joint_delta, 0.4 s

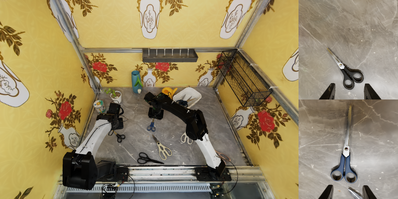R joints 44 136 126 -74 -1 54, 349 37 90, 7 9 -99, -17 -98 -10, 38. L joints -8 72 52 -51 -8 -16, 271 297 127, 34 10 -93, 18 -98 -4, 38. Camera -126 69 888, 63 1 -77, 0 -100 -1

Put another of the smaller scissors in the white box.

R506542567472505539501 L647402443552545609500
